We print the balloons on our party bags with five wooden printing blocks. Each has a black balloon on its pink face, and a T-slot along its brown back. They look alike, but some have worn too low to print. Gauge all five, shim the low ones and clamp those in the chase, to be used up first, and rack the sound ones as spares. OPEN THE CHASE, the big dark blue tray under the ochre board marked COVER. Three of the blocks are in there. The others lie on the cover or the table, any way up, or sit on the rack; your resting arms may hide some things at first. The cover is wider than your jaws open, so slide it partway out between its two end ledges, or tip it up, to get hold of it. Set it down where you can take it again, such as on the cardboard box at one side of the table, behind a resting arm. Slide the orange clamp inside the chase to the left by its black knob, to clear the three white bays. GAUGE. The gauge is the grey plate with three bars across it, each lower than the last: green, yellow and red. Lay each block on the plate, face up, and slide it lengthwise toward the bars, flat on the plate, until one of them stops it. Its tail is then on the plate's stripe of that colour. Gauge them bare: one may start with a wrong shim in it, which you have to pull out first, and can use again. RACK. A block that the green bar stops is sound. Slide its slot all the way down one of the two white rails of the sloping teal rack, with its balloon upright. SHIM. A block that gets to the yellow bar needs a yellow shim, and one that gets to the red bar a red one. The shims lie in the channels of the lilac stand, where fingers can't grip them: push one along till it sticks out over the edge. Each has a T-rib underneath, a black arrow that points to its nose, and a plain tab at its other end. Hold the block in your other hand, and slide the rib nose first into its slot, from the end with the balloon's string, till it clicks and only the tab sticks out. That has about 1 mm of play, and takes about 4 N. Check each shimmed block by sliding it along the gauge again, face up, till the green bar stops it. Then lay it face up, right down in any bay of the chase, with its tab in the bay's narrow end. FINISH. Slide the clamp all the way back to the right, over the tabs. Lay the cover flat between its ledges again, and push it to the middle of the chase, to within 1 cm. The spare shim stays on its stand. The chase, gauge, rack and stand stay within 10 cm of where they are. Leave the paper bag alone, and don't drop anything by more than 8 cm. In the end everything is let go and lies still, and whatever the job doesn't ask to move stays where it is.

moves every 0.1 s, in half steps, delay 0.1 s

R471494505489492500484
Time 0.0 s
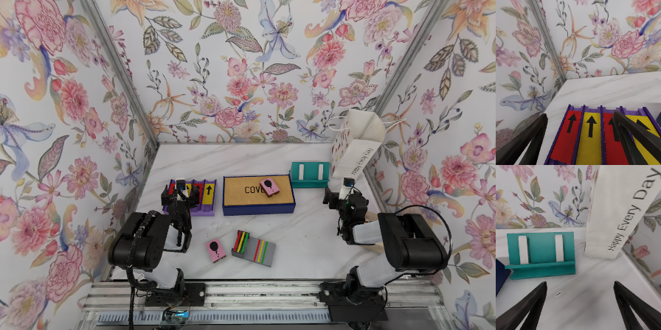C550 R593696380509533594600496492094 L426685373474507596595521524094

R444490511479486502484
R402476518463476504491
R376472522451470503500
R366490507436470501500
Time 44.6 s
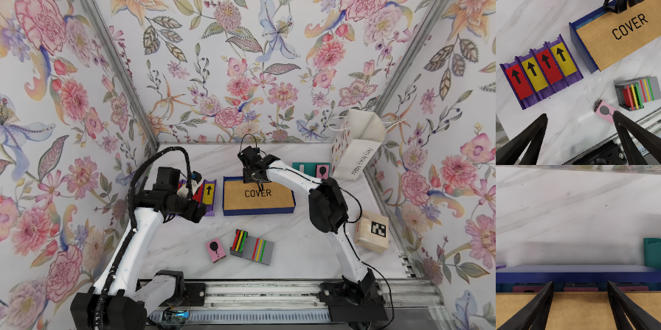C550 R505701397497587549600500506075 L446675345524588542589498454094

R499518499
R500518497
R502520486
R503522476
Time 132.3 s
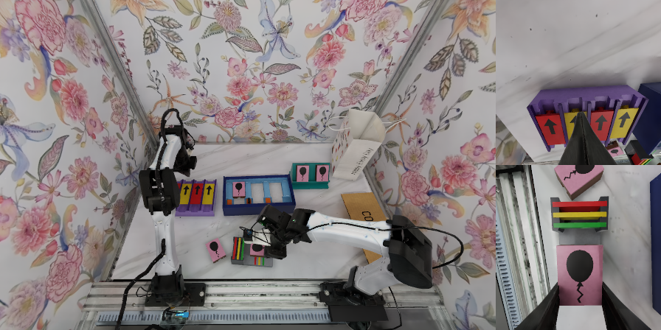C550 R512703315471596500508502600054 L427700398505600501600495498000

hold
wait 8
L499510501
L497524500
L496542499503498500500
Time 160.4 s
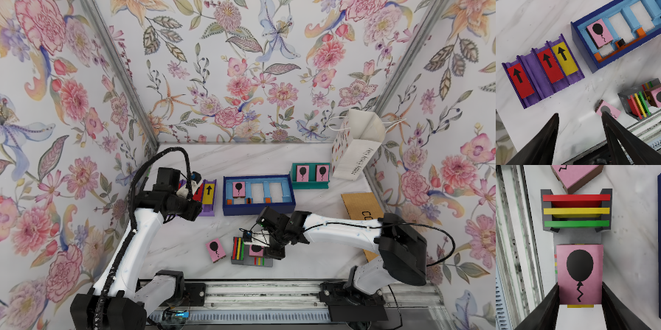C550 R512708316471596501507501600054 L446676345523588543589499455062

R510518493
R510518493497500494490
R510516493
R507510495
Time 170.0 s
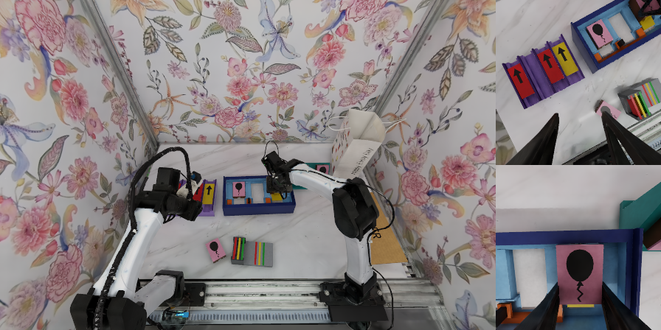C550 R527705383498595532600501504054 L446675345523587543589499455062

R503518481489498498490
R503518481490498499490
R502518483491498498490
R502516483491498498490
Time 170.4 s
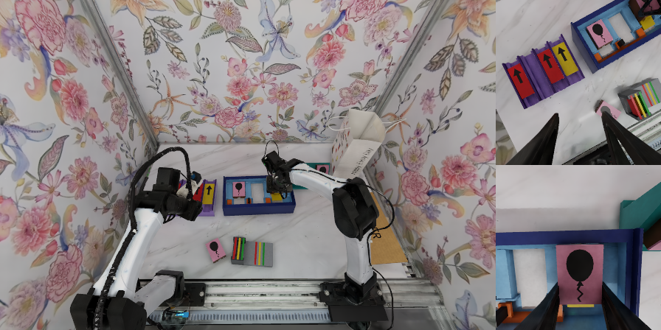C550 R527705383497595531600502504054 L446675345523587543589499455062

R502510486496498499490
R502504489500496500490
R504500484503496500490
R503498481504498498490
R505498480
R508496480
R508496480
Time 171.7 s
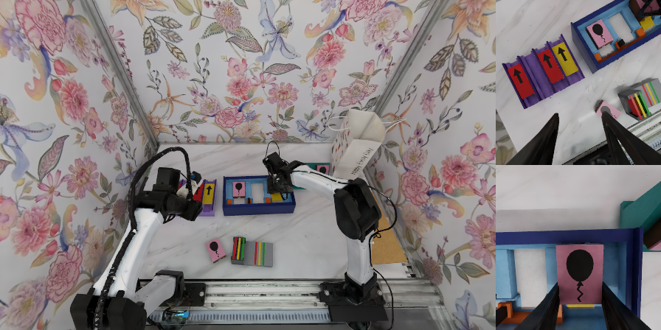C550 R527706383496594533600503504054 L446675345523587543589499455062

R506514481486498495490
R503516481487498496490
R503516481489498498490
R503516481489498498490
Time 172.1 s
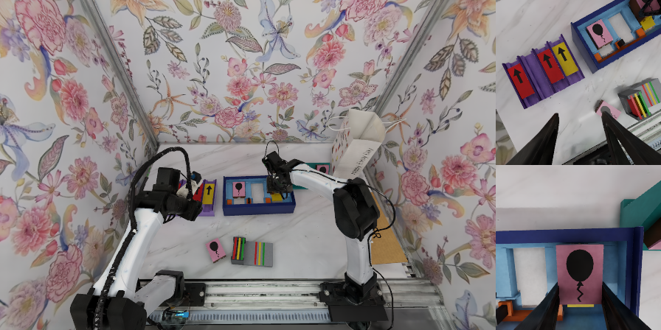C550 R527705383497595531600502504054 L446675345523587543589499455062

R503516481489498498490
R502516480490498496490
R503516481490498496490
R503516481491498498490
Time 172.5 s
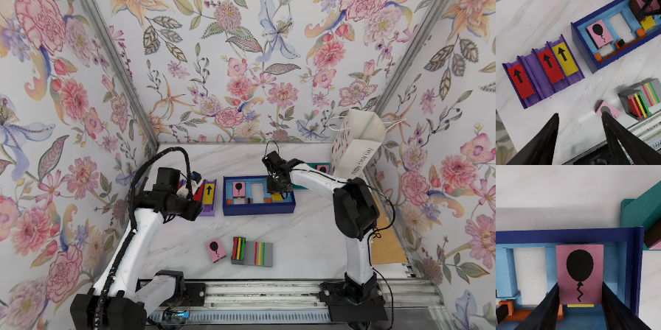C550 R527705383497595531600502504054 L446675345523587543589499455062

R505516483491498498490
R503512481494498497490
R502508480500498497490
R503502481506498497490
R505496483511498497490
R504494484511498497490
R505490486511498497490
R504488490507498495490
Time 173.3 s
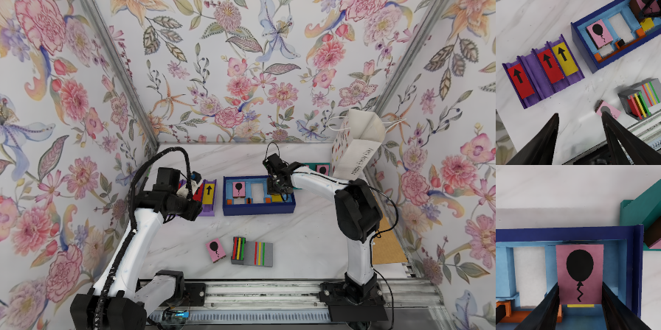C550 R527706382496594535600503504054 L446675345523587543589499455062

R503488494503500497490
R501484499
R500482503506500497490
R500482506507500498490
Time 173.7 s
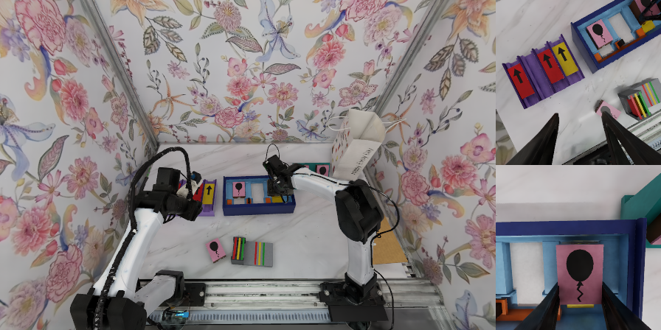C550 R528707381496594533600502505054 L446675345523587543589499455062

R500482506507500498490
R500482506507500498490
R500482506506500497490
R499482504507500498490
R499482504
R499484504
R499484504
R499486504
R499486504
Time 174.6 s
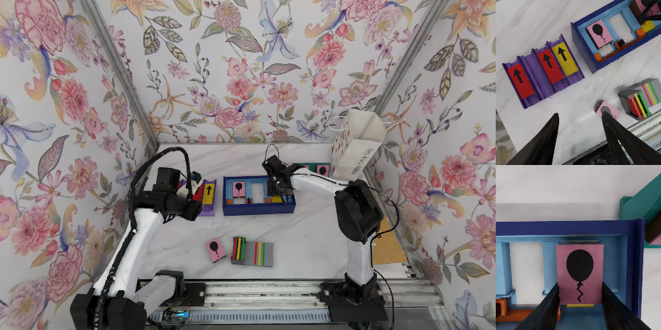C550 R528706381498594534600501505054 L446675345523587543589499455062

R499486504
R499486504
R499486504
R499488504
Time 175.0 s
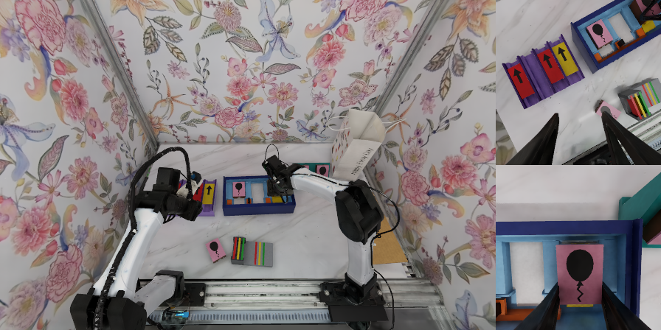C550 R528706381498594534600500505054 L446675345523587543589499455062

R497494506
R495498509
R495498512
R495498512
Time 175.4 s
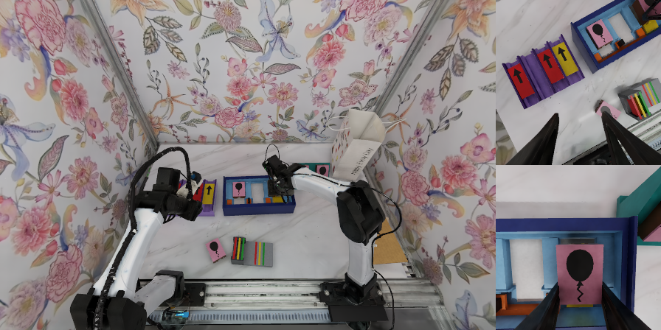C550 R528705380499594534600500505054 L446675345523587543589499455062

R495498512
R495498509
R496500507
R499500504
hold
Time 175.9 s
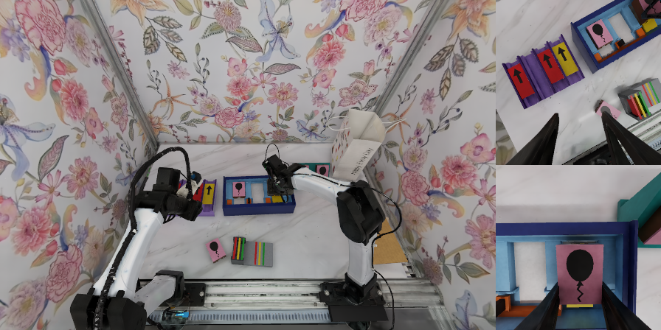C550 R527705381497593535600501505054 L446675345523587543589499455062

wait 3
R503504500496500499490
R501506499493500499490
R501508499490498499490
R500512497487498499490
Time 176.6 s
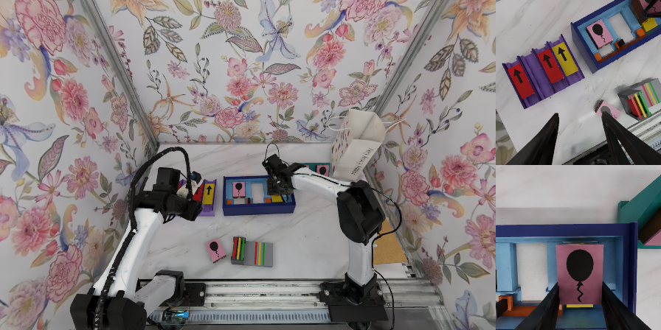C550 R527704381497593536600502505054 L446675345523587543589499455062

R504522496484498496490
R507532493481498494490
R507538490481498494490
R507538487483498495490
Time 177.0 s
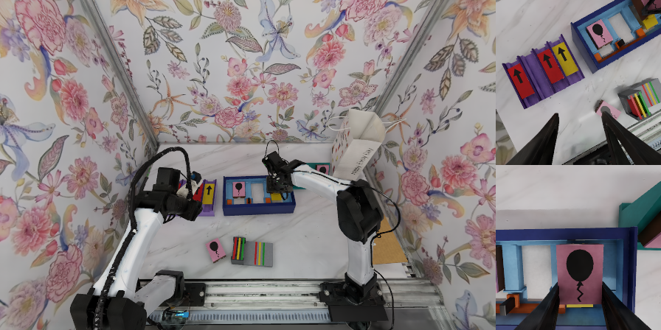C550 R526703382496594533600503505054 L446675345523587543589499455062

R507532487486498495490
R507528490487498496490
R505526491490498496490
R505526494490498496490
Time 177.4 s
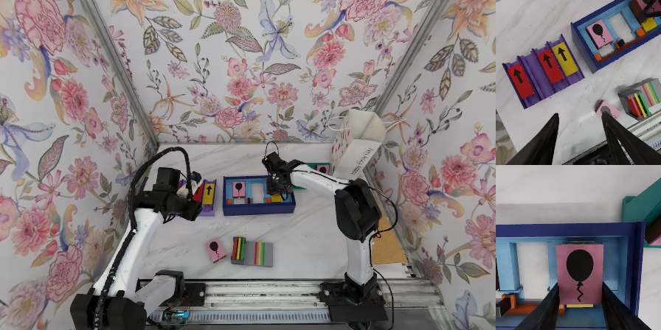C550 R527705381496595530600503505054 L446675345523587543589499455062

R505526494491498495490
R505526494491498495490
R505524494491498495490
R507522493493500496490
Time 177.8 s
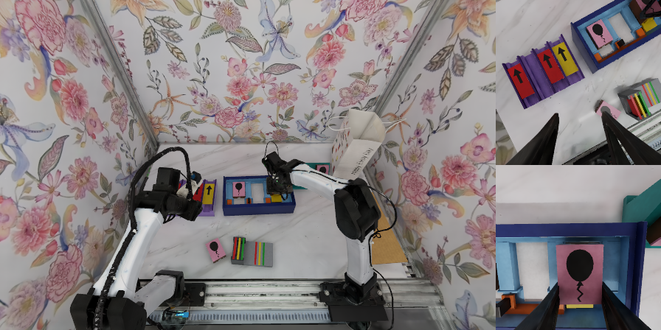C550 R526705381496595529600503506054 L446675345523587543589499455062

R507522493493500496490
R507522493496500496490
R507522493496500496490
R507522493496500496490
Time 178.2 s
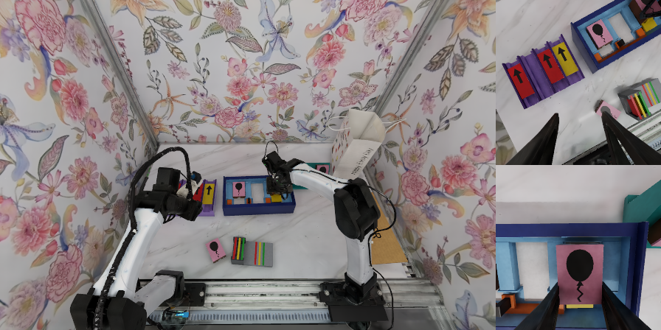C550 R526705381495596529600503506054 L446675345523587543589499455062

R507518493
R507516493498500496490
R508512494
R510508495503500494490
R511506494
R513506495504500496490
R514506497
R515506495
R515506495
R517506496
R517506496
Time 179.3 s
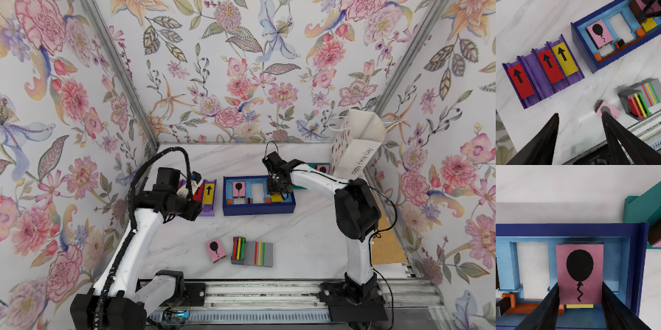C550 R526705381495595529600503507054 L446675345523587543589499455062

R517506496503502494490
R517506496
R515506495
R517506496
R517506496503502494490
R517506496503502494490
R515506495
R517506496501502496490
R517506496501502496490
R514502497
R511496497501502496490
R508492497
R507490495
R508490497
R507492498
R508492497
R508492497
R507492498
R507492498
R506492500
R501492501
R496490504
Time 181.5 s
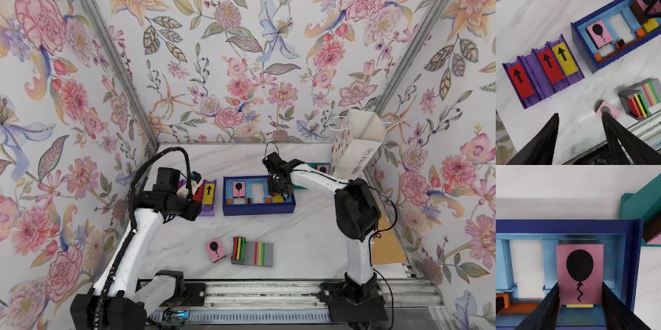C550 R528705380498596528600500506054 L446675345523587543589499455062

R495490506
R495490506
R495490506
R493490505
R495490506
R495492506
R496492504
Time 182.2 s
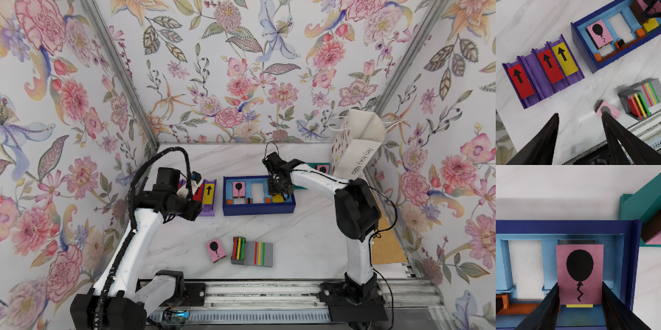C550 R528705380498596529600500506054 L446675345523587543589499455062

R496492502
R496492502
R499494501
R499494501
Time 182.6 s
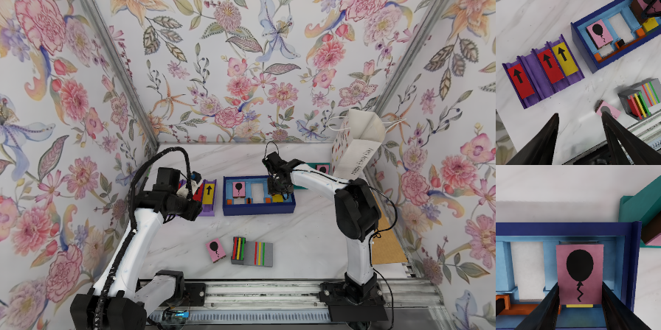C550 R528705381498596529600500506054 L446675345523587543589499455062

R499494501
R497494500
R499494501
R500494500
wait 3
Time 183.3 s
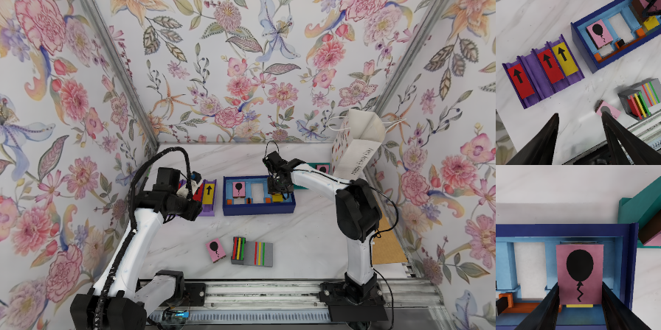C550 R528704381497595530600501506054 L446675345523587543589499455062

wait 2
R499504499
R499506499
R500510497
R501512499
R501516499
R503520497
R504524493
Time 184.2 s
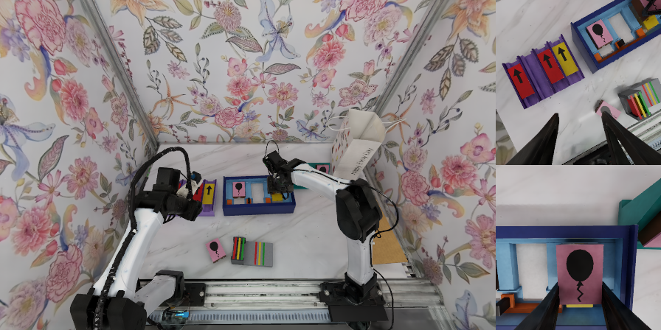C550 R527703382497595531600502506054 L446675345523587543589499455062

R505530491
R505532488
R505530488
R507526490
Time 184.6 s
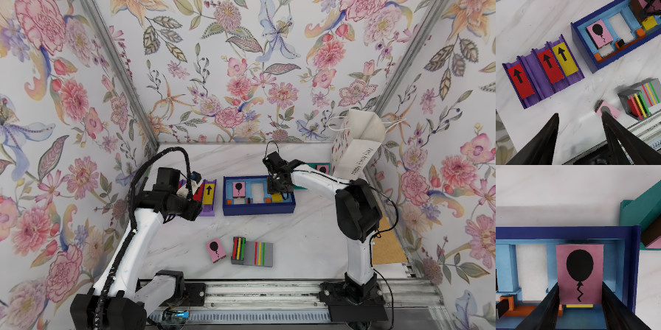C550 R527704382496595532600502506054 L446675345523587543589499455062

R507526490
R507524490496500496490
R507524490496500496490
R507522490496500496490
